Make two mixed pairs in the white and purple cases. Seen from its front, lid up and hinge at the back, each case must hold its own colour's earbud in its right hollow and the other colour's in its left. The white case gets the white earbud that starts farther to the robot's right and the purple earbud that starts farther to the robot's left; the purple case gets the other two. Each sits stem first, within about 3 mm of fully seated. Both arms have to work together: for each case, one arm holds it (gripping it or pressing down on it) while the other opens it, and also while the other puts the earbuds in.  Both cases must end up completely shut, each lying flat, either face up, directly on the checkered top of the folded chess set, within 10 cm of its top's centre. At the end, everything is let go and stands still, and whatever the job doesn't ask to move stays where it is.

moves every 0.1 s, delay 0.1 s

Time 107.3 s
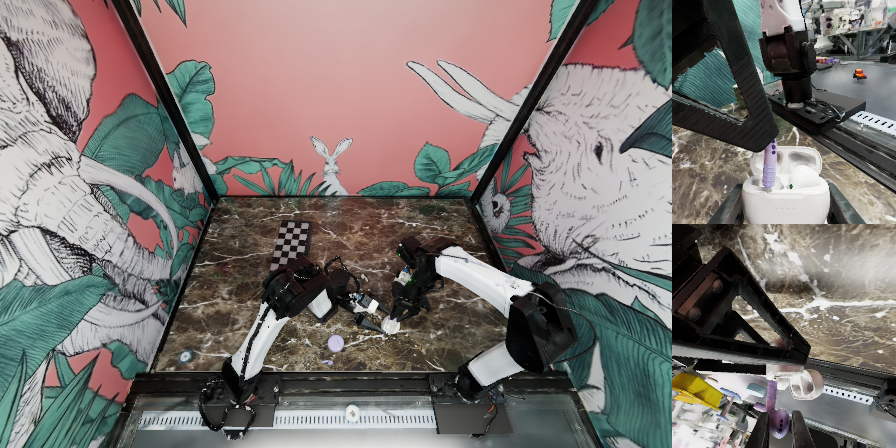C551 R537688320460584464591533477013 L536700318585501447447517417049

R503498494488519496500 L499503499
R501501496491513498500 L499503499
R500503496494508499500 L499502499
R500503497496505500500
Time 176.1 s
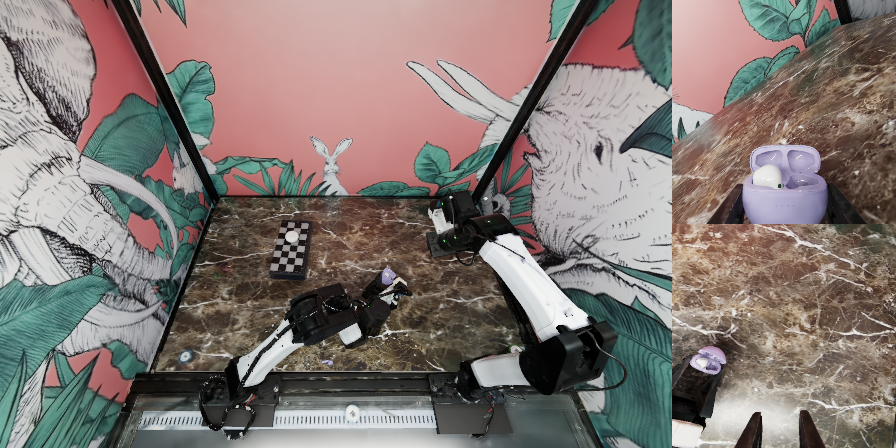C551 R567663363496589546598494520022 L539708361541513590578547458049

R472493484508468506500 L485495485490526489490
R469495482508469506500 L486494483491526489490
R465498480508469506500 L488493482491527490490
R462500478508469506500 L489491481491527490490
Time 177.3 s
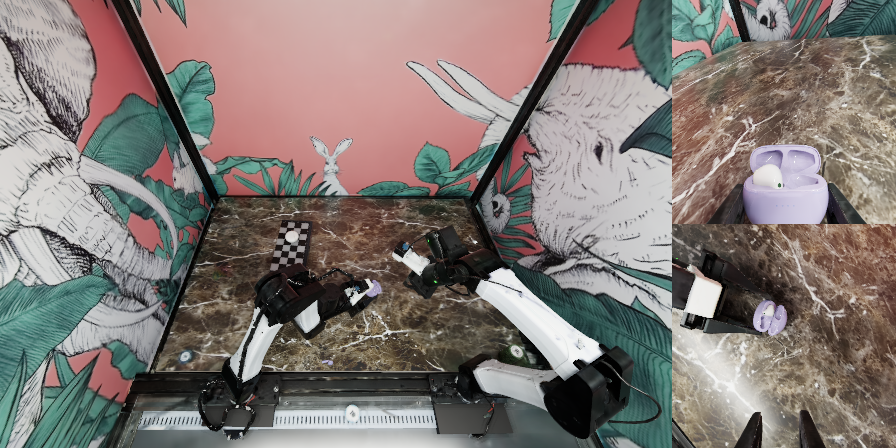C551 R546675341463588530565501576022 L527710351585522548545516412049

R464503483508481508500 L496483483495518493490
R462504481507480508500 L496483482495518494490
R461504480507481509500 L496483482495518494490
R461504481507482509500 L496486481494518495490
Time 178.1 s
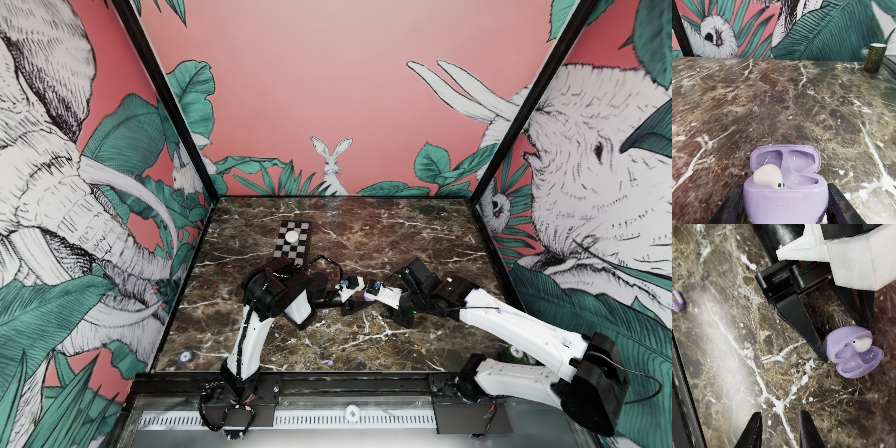C551 R529688323451586515533502595022 L525704344598516515515501401049

R461509481504484509500 L499484487495515496490
R468504486504488508500 L498485491496512497490
R468502488504488509500 L499485489496512497490
R464502487504488510500 L499484488495513497490
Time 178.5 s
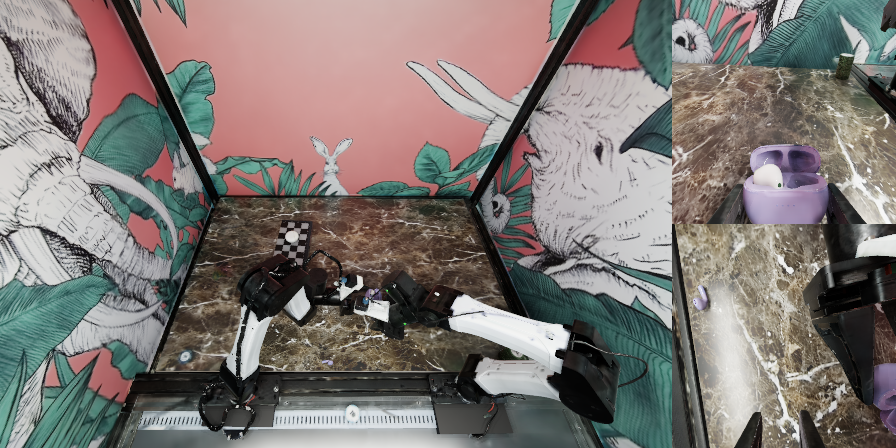C551 R522694316449586508520503598022 L525702341599513503504496400049

R460508481503486509500 L499484487494515496490
R468504486502489509500 L498486490495512497490
R467502486502489510500 L498485489495512497490
R464502485503489511500 L498486487494513498490
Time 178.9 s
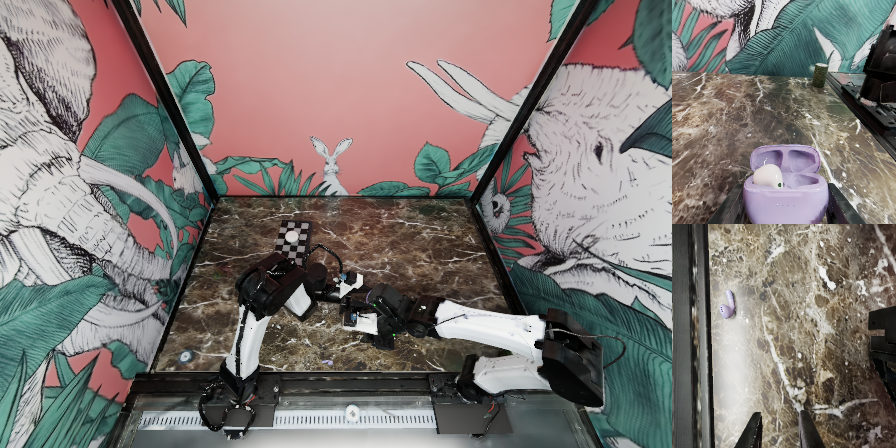C551 R514700310448585502507502600022 L526698338599509489490491401049

R460506480502487510500 L498484487494514497490
R467504484501489509500 L498485490495512497490
R469500489501491509504 L497486491496511498490
R471496491502492510500 L497488492496509498490
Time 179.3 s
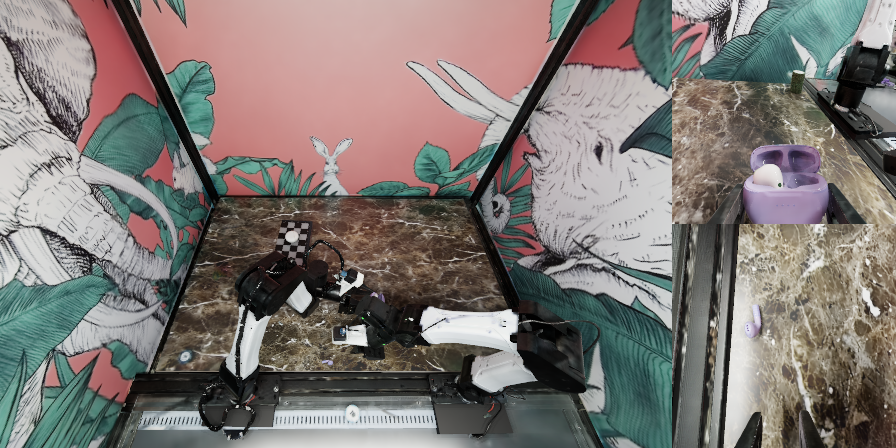C551 R508706303447585496496502600023 L526695334597505476477486404049

R471496489502491510500 L497489493497508498490
R473494490501492510500 L497490495497507498490
R475493493501493509500 L497491496498506498490
R477492494501494509500 L498493498499504499490
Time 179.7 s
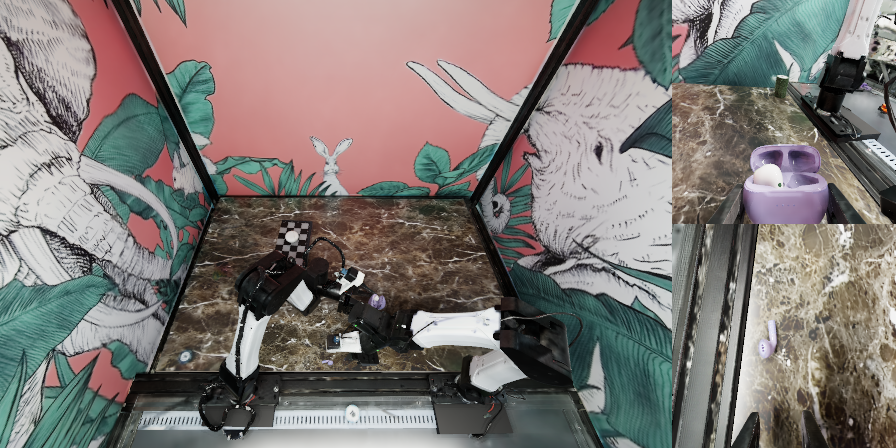C551 R504709300446584493490502600025 L526693332595503469469483406049

R478490495501494509500 L498495498499503499490
R478489496501494509500 L498496498499503499490
R478489496501494509500 L498496499498503499490
R478489495501494509500 L499496499499503499490
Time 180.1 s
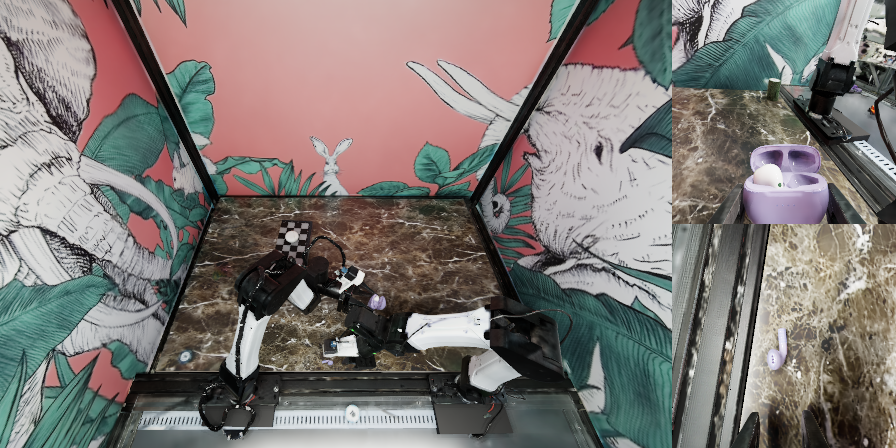C551 R502712298446584491487503599025 L525691331593501464465482408049

R479486497501494509500 L499498500
R480484499502495509500 L498501500
R481483501502496509500 L498503501
R481483501502496509500 L499503501
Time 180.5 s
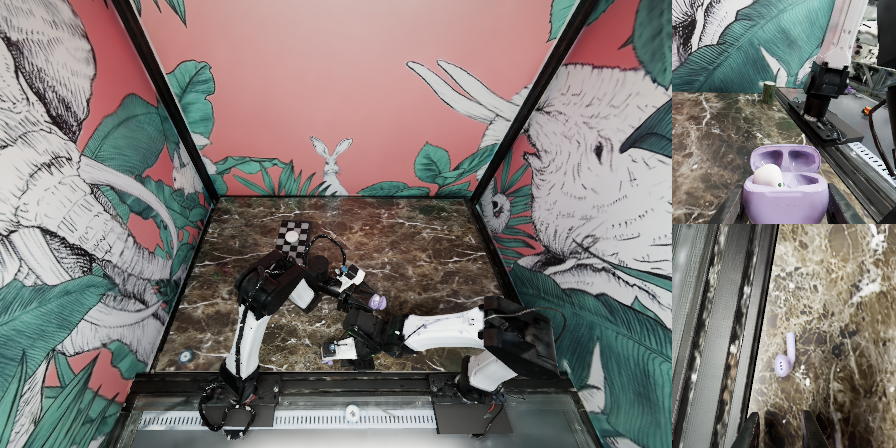C551 R501713297447584489485503599025 L525689331592500461462483409049

R482483502502496509500 L499503502
R482483502501497509500 L499503502
R485485501501497508500 L499503502
R490490500501498505500 L499502501
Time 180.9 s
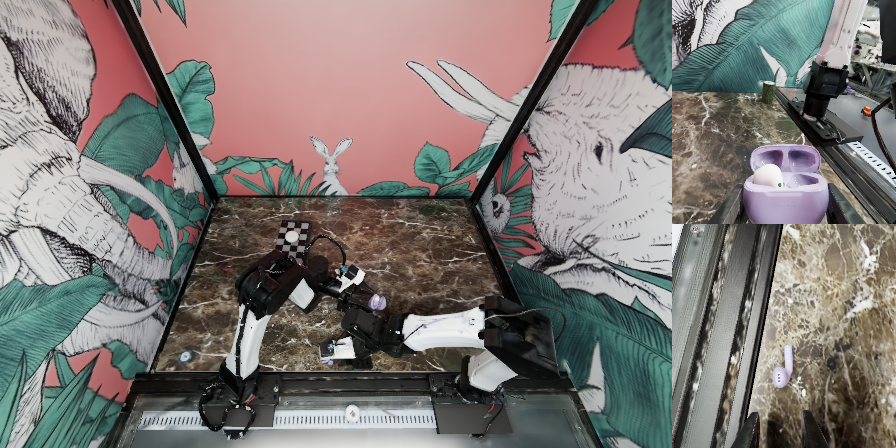C551 R499711297444582489483502599025 L525690331592500461462482409049

R496495500
R498497500
hold
hold
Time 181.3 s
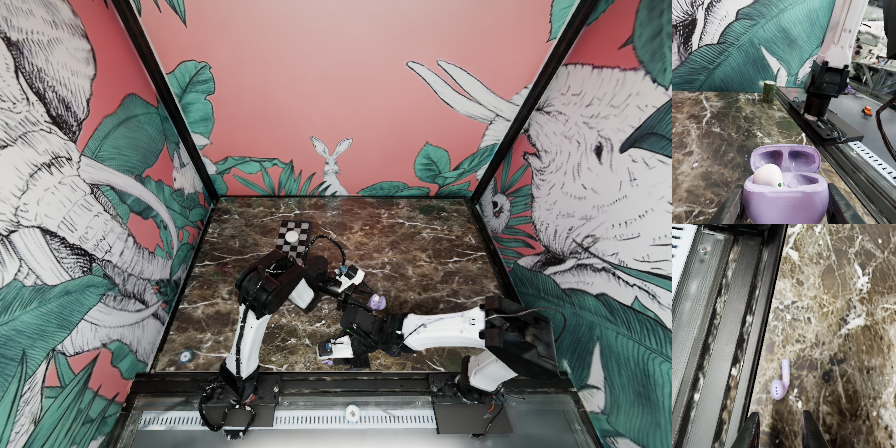C551 R496709297441580489482500598025 L525690331592500462462482409049

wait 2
R495505498
R491509497
R489512497
R492512500
R496512502
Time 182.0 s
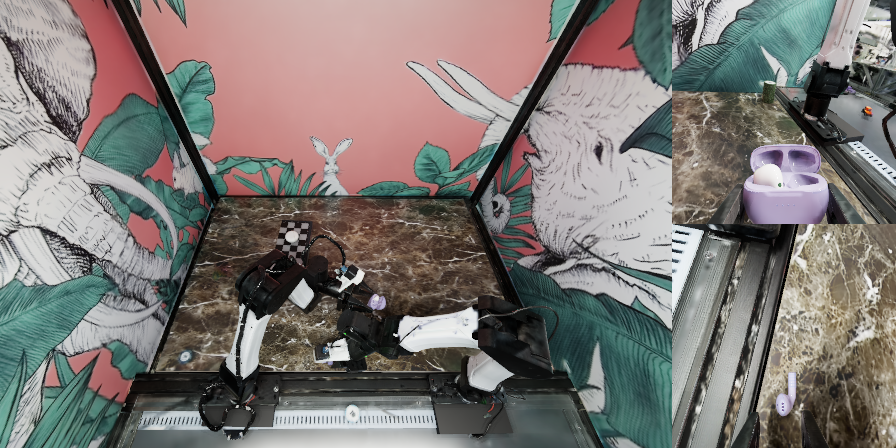C551 R494711295440579487479500598025 L525690331592500462462482409049

R497511504500503500500
R498513504500503499500
R500516503499503498500
R501515502499503498500
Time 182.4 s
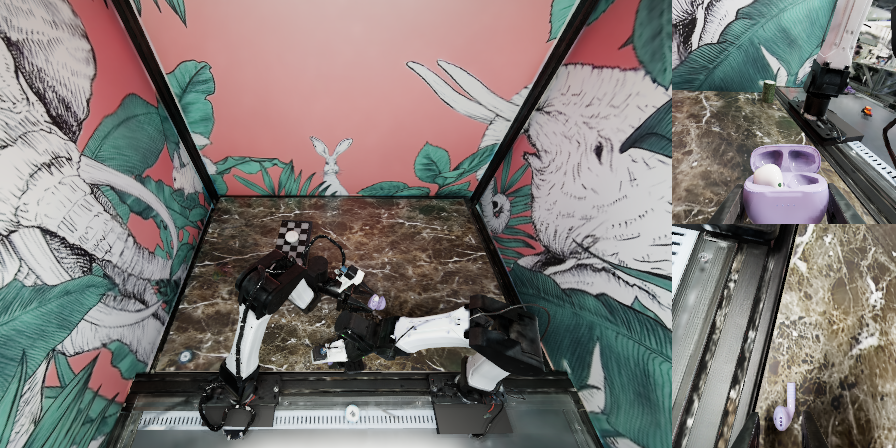C551 R492713295439579487479500598025 L525690331592500462462482409049

R502515502499503498500
R503514502499503498500
R505514501499503498500
R506513501499503497500
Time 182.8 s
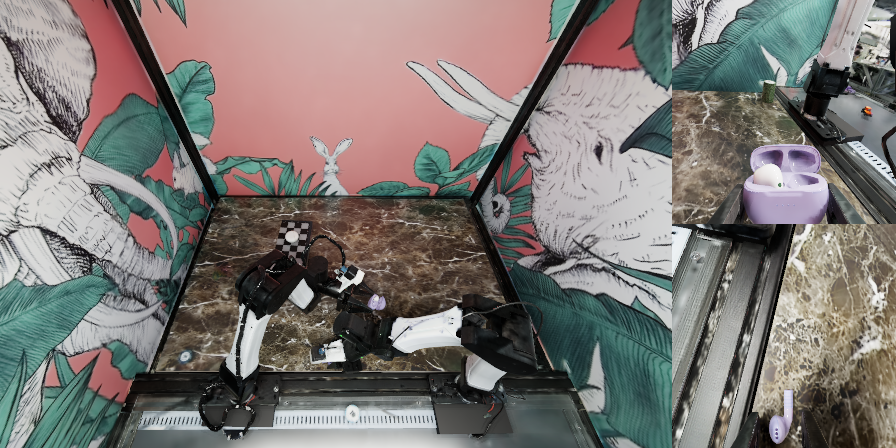C551 R491714296439578488479499598025 L525690331592500462462482409049

R507512500499503497500
R509513500499503496500
R509513500499503496500
R510514500499503495500
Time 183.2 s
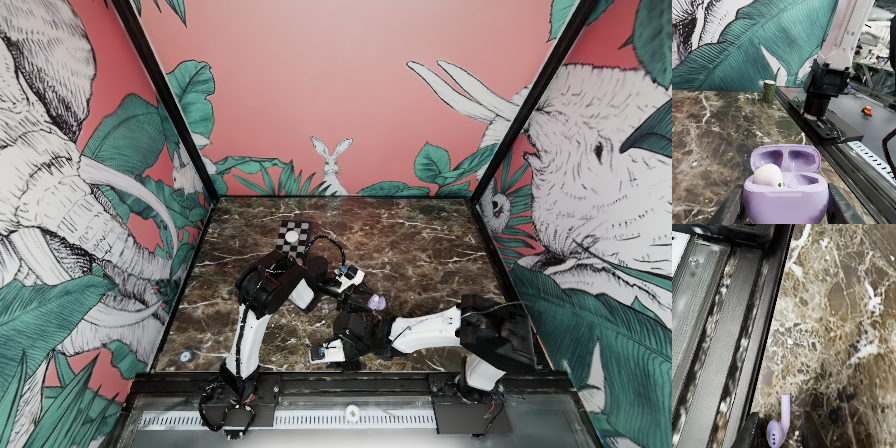C551 R490714296438577488479499598025 L525690331592500462462482409049

R509513500499502496500
R506508500500502497500
R503503501
R502501501
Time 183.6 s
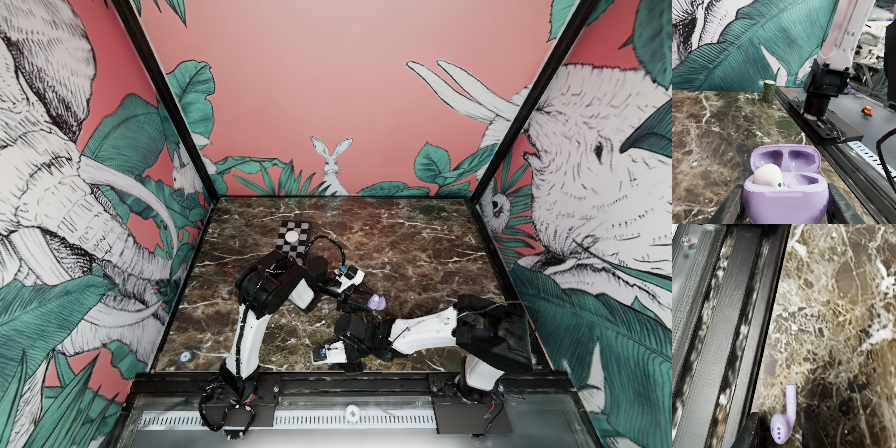C551 R492717295440579488481501598025 L525690331592500462462482409049

R502502501
R502501501
R502501500
R502501500
R502501500
R502501500
hold
R502501499
R502501499
R502501499
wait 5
R503500500
R504499501
R504499501499500499484
R503499501499500499484
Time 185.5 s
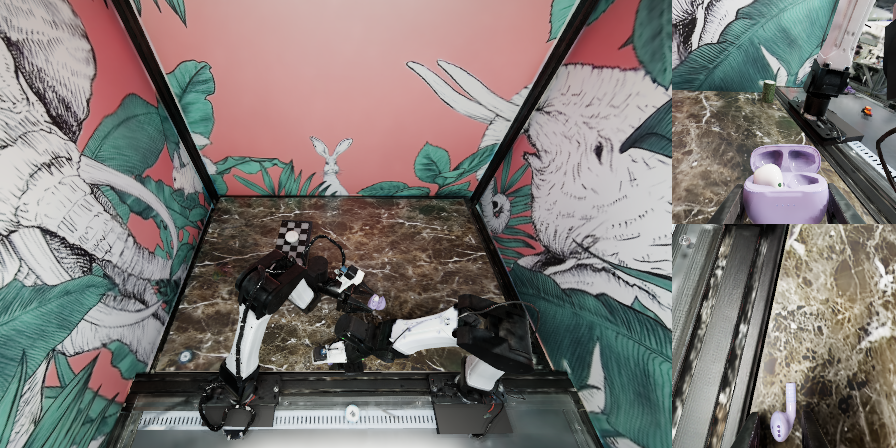C551 R493717296440579489482500598026 L525690331592500462462482409049

R501499501500500500491
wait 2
R500499502
R500490501500500500506
R499482500
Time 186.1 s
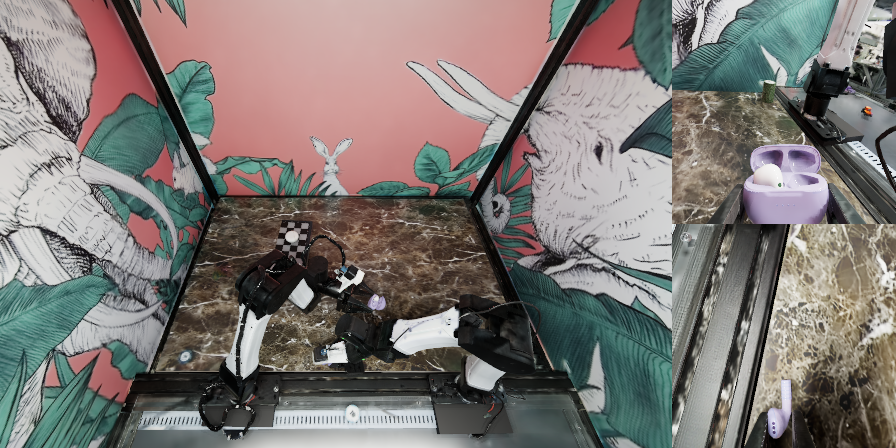C551 R493717295441580488482501598014 L525690331592500462462482409049

R498473501501499499500
R493464503502498501500
R494455510507494499500
R500452515510491495500
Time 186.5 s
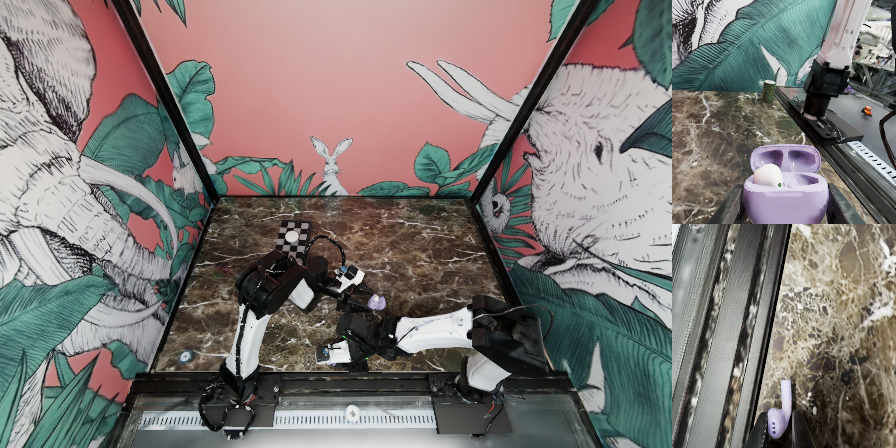C551 R497713295446583488482502598014 L525690331592500462462482409049

R508453519514488490500
R516456521515487486500
R522460521516487483500
R526462520516486482500
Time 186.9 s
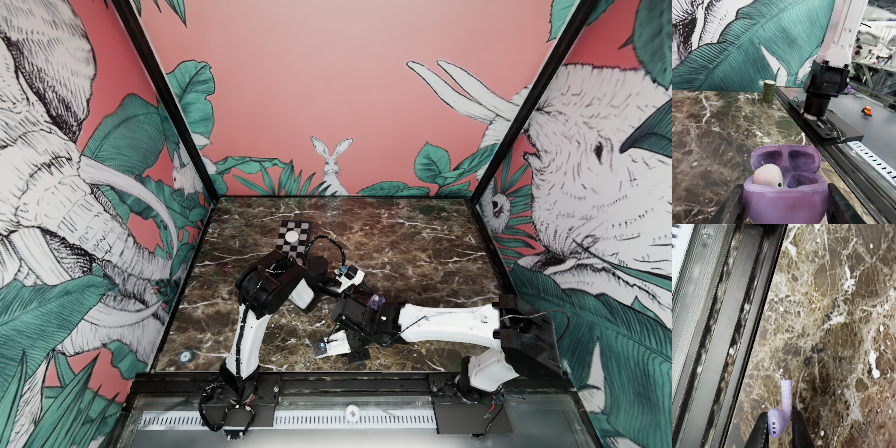C551 R498700300456589494472492596014 L525690331592500462462482409049

R527463521517486482500
R527463522517486482500
R526464522517486482500
R526466523517486482500
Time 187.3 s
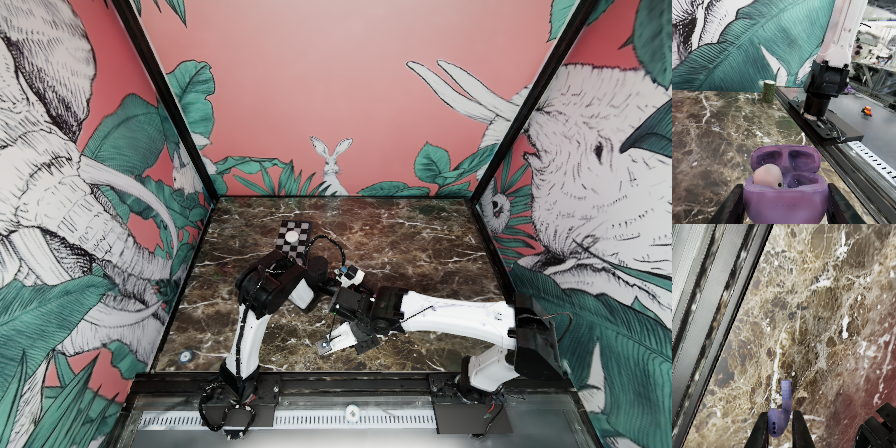C551 R506690306474596504457484589014 L525690331592500462462482409049

R526470523516486481500
R526474523516486480500
R525477524516486480500
R524478525517486480500
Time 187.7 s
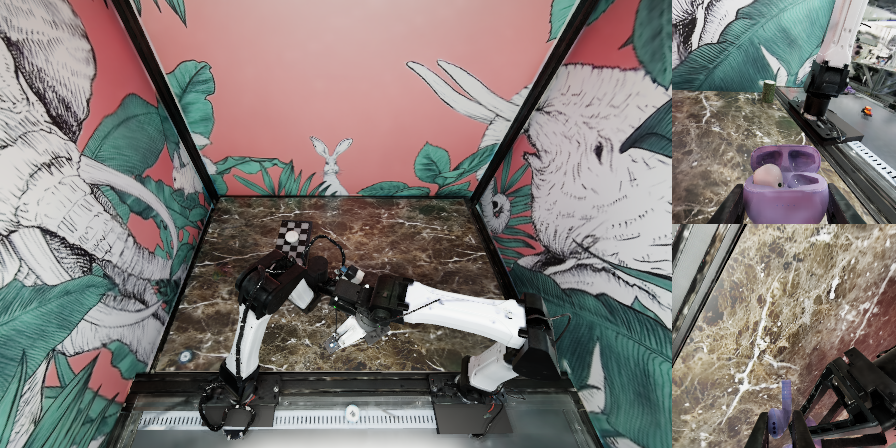C551 R513681312489598517442480579014 L525690331592500462462482409049

R524479524517486480500
R522479525517486480500
R521480525517486481500
R520480526517486481500
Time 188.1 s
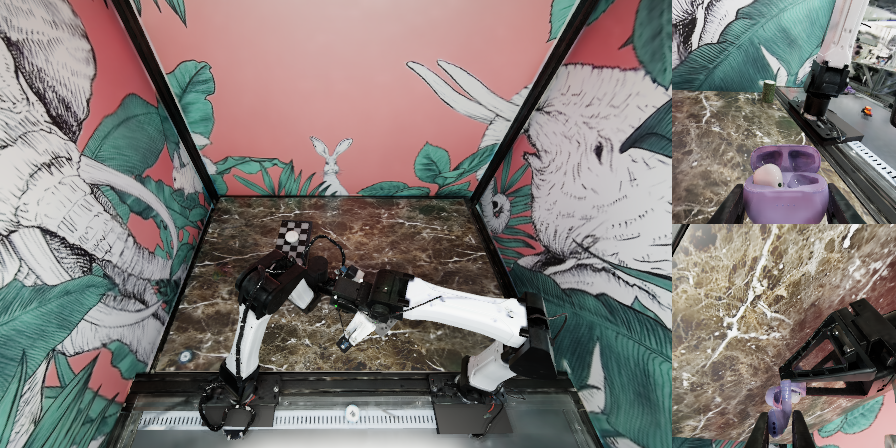C551 R522676318505595532429481568014 L525690331592500462462482409049

R520481526517486481500
R519480526518486481500
R517484524517487483500
R516488522516488484500
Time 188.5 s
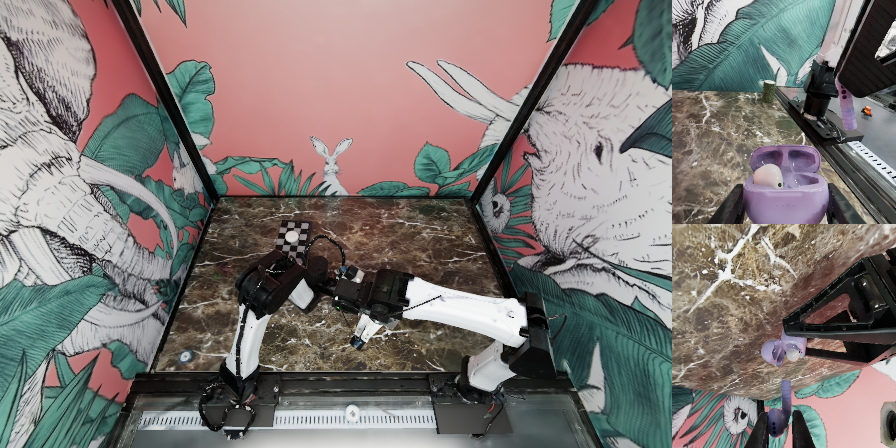C551 R528673325517586548418486556014 L525690331592500462462482409049

R508497516512491488500
R499501512509494494500
R492503509506496499500
R489505506505497501500
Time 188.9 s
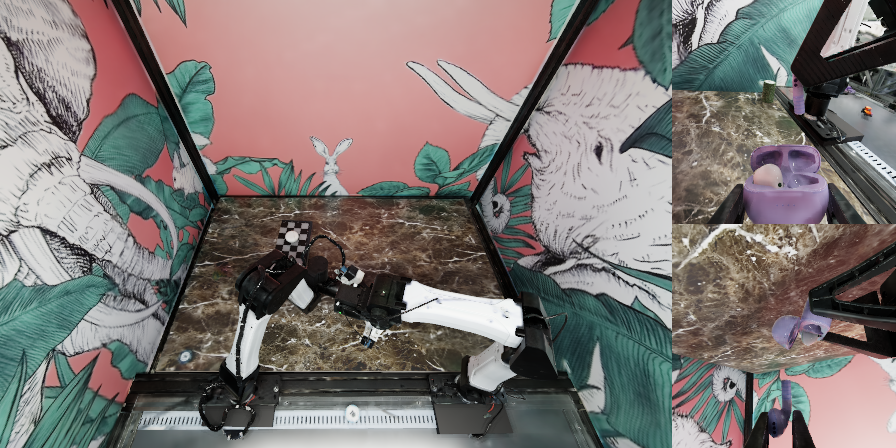C551 R533673328525579556413493548014 L525690331592500462462482409049

R488506505504497501500
R488507504503498501500
R488507504
R488508504
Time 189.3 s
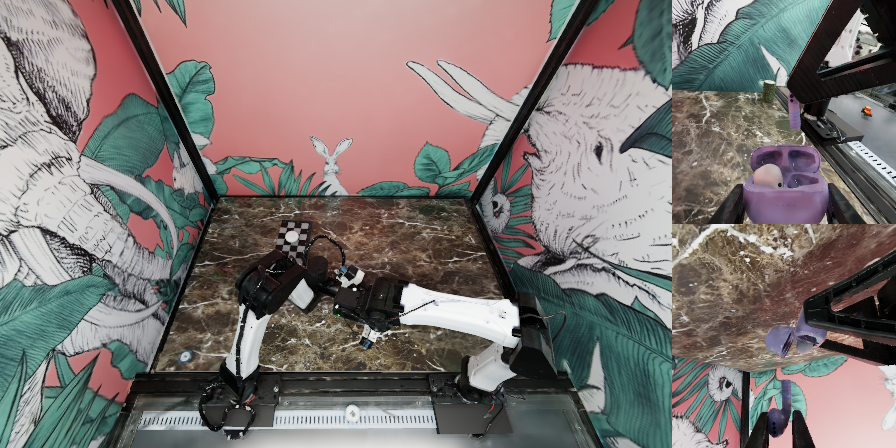C551 R531675329524577559412492547014 L525690331592500462462482409049

R489508503
R490506503
R491503503
R492501503
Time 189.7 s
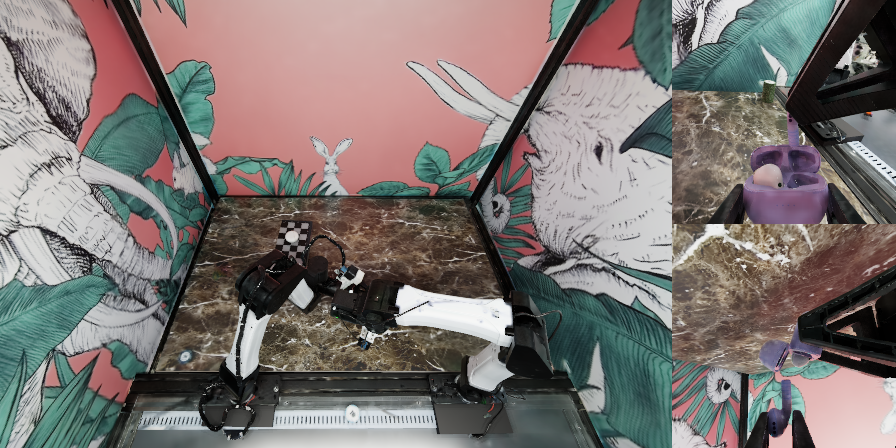C551 R530678329524577559412492546014 L525690331592500462462482409049

R493500503
R494500503
R494500502
R496499502
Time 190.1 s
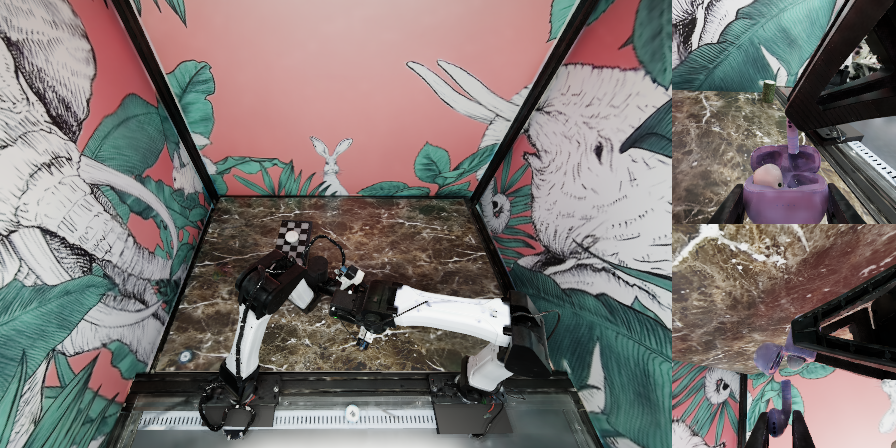C551 R529678330524577559412492546014 L525690331592500462462482409049

R497498501
R498497501
R499498501
R499498500
R498498500
R499498500
hold
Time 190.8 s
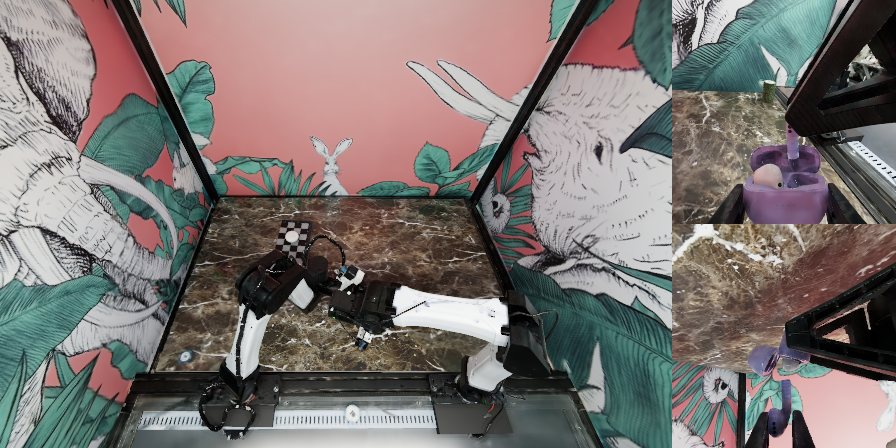C551 R529678330523577560411491546014 L525690331592500462462482409049

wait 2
R500501499501503503500
R500502498501506505500
R499504497502509507500
R499506496503511509500
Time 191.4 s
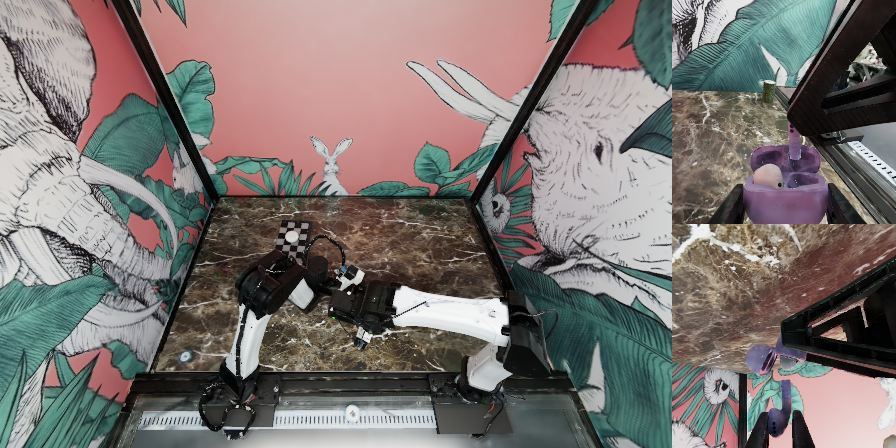C551 R528678330523577560412489547014 L525690331592500462462482409049

R499508496502509507500
R499510498501506504500
R500511499500504502500
R500512499
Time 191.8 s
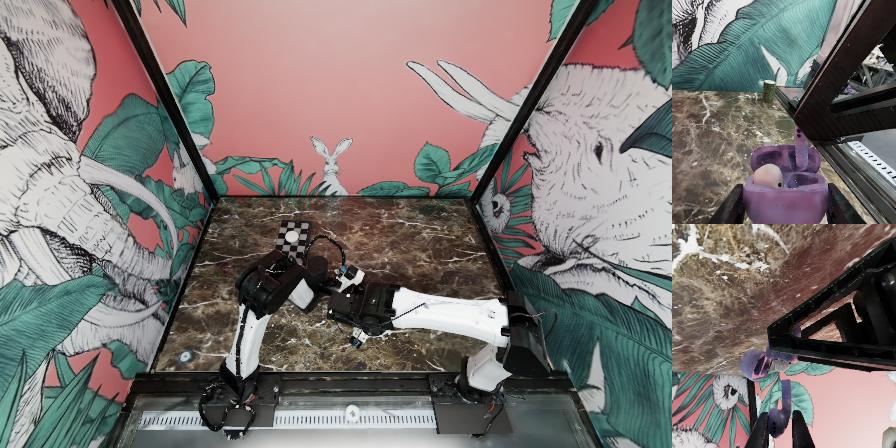C551 R527678329521576561416482552014 L525690331592500462462482409049

R501512498
R502512498
R502512498
R502512498
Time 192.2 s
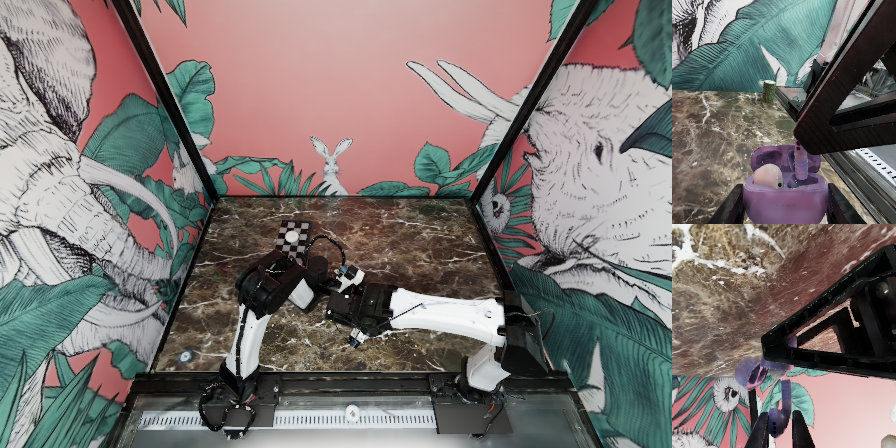C551 R526680329521576561417481553014 L525690331592500462462482409049

R502511498500503500500
R503511498500504501500
R503510498501507503500
R504509499502509506500
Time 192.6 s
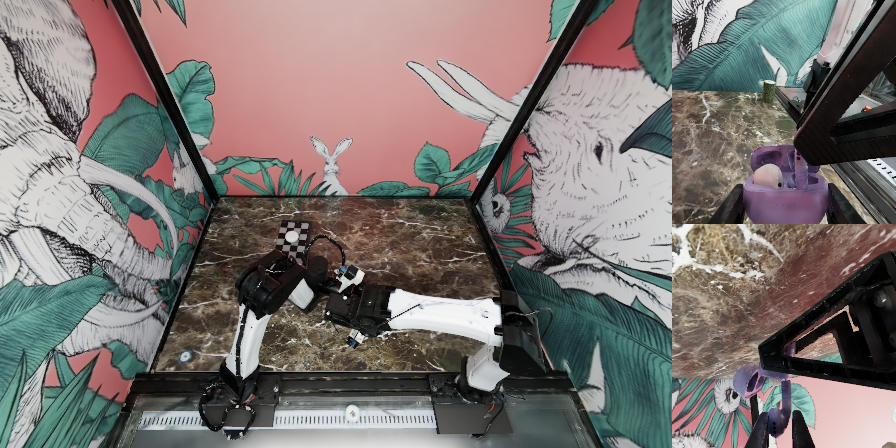C551 R526681329521576561418480554014 L525690331592500462462482409049

R504508499502511507500
R504508499503513508500
R503507499503513509500
R503507499503513509500
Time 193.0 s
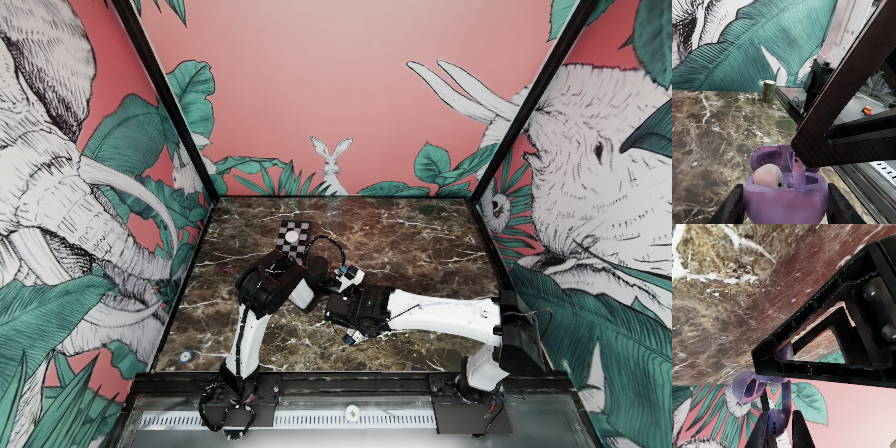C551 R526681329521576561423474559014 L525690331592500462462482409049

R503508499502511507500
R503508499501510506500
R503509499501507504500
R503509499500505502500
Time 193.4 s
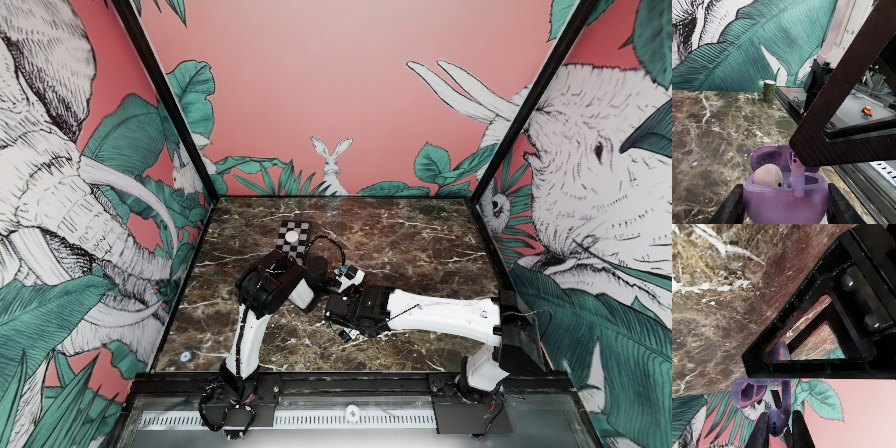C551 R525681329521576561432466565014 L525690331592500462462482409049

R502510499499503500500
R502511499499501499500
R501514498498499498500
R500517498498498497500
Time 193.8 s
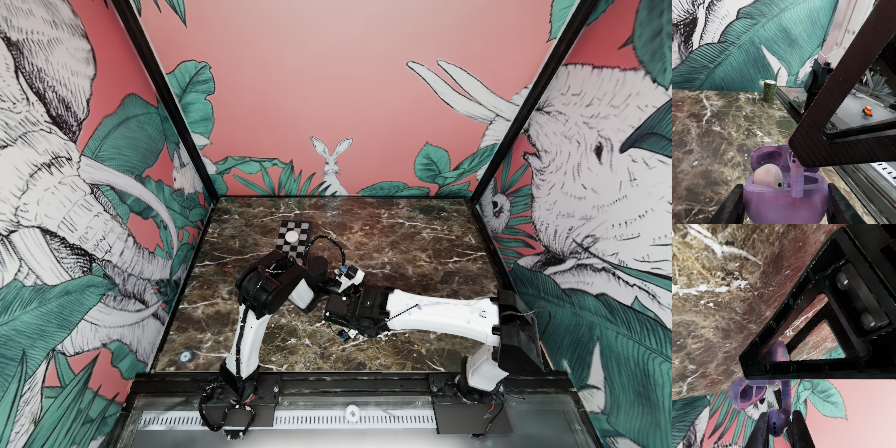C551 R525682329521576562433465566014 L525690331592500462463482409049

R499517498497498497500
R500516497497499497500
R500514496497499498500 L501497500
R500514496496500499500 L501496500
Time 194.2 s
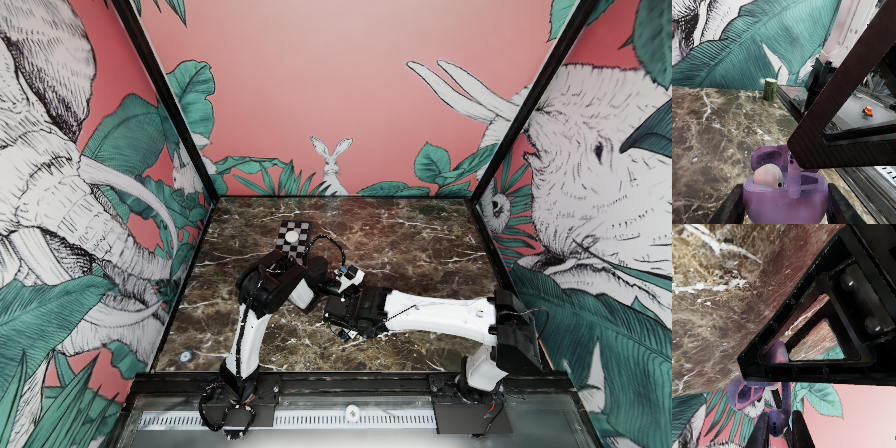C551 R525682330522575563432466564014 L525691331593500462463480409049

R500514496496500500500 L501496500
R500513496496500500500 L501496500
R500500500500500500500 L501496500
R500500500 L500496500
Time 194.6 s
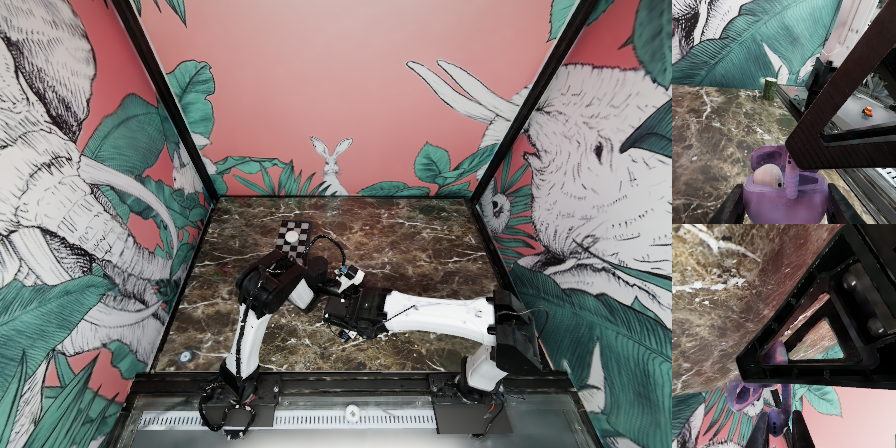C551 R525683330522574564431466564014 L525691331593500462463479409049

L500495500
L500495500
R501497499 L501496500
R503494499 L500496500
R506490497498495496500 L500496500
R509486495496490492500 L500497500
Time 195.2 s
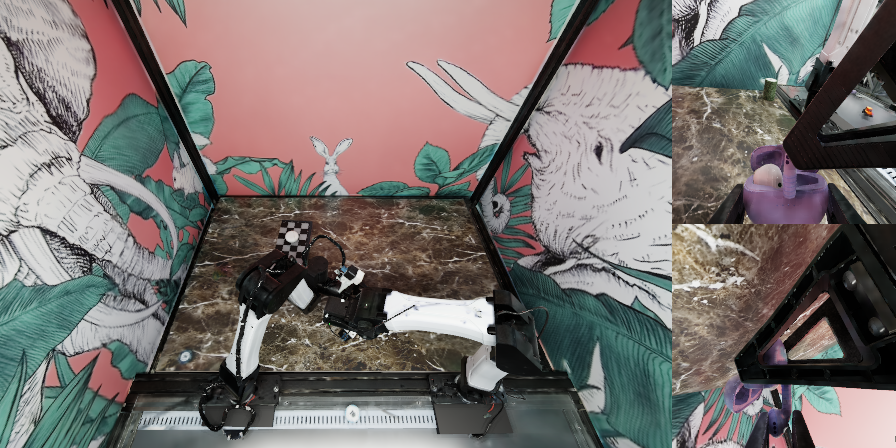C551 R525683331523573564431466563014 L525691331593500462463480409049

R511483493495487489500 L500497500
R513481491494484487500
R510486492495488490500
R507490495498492493500 L500502500497500502490
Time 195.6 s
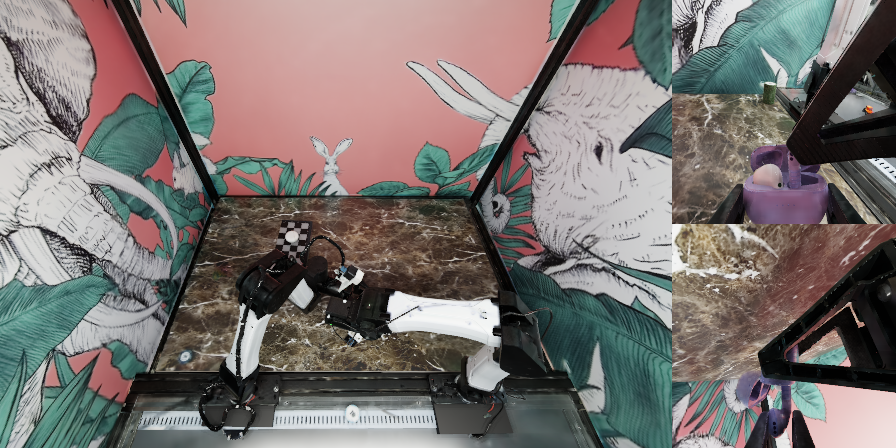C551 R527681329522575563421476556014 L525689331592499462462485409049

R506492498500496496500 L500504499496500503490
R506491499501498498500 L500505499496500503490
R506491500 L500505500496500502490
R506491500 L500504500497499502490
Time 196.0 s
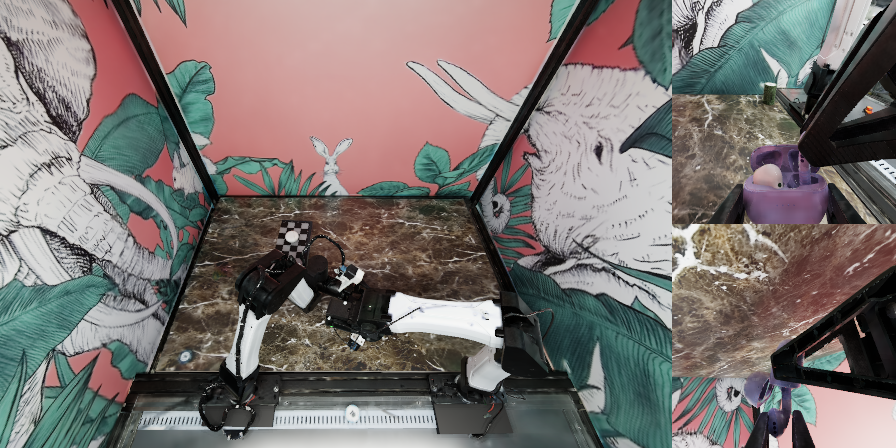C551 R527681328522575562418480553013 L525689331592499462462484409049

R507491500 L500504500
R507491501 L500504500
R506491501 L499503500
R505492501 L499502500
